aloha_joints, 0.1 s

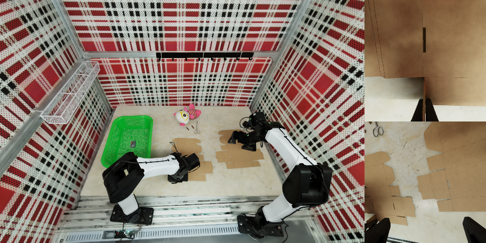R joints 6 95 80 -60 -19 16, 353 -214 153, 23 34 -91, -10 -92 -37, 87. L joints -53 94 53 -47 -10 -57, 189 104 27, 16 8 -98, 7 -100 -7, 1. Camera -119 70 855, 66 3 -75, 7 -100 2
[-0.922, 1.634, 0.925, -0.825, -0.172, -0.988, 0.01, 0.107, 1.653, 1.399, -1.042, -0.326, 0.278, 0.99]

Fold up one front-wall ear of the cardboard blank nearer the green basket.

[-0.922, 1.634, 0.926, -0.825, -0.172, -0.988, 0.25, 0.107, 1.653, 1.399, -1.042, -0.326, 0.278, 1.00]
